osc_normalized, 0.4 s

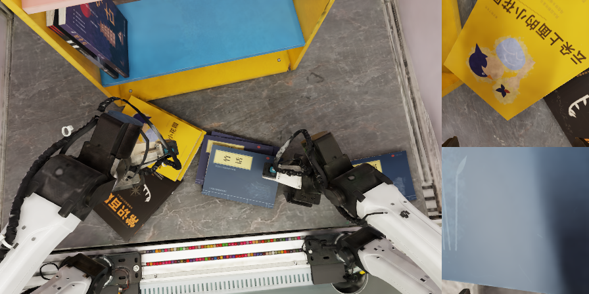R 176 -187 26, 10 30 -95, 96 -29 1, 70. L 267 190 144, 39 6 -92, -91 -10 -39, 85. Camera 142 -7 756, 18 -1 -98, -9 -100 0

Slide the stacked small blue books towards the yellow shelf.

[0.000, 0.002, -0.041, 0.000, 0.000, 0.000, -0.52, 0.000, 0.000, 0.000, 0.000, 0.000, 0.000, -0.85]
